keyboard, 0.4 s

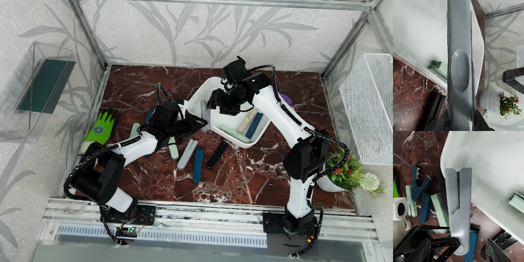R 78 756 505, -48 85 20, 87 50 -4, 55. L 31 812 468, 80 46 39, 50 -86 -1, 26. Camera 950, 1 88 47, 100 -1 0

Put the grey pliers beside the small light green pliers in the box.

R> a16 f25 w12 i1 L> x12
